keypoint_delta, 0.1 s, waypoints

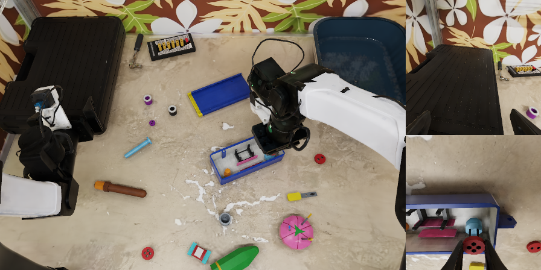R 139 652 312, -1 100 1, 93 0 37, 25. L -328 582 398, -13 16 98, 99 -5 14, 93. Camera 703, -3 88 48, 100 4 0

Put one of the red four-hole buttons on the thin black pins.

R499504501507501500497500496 L499498500502503499502504501
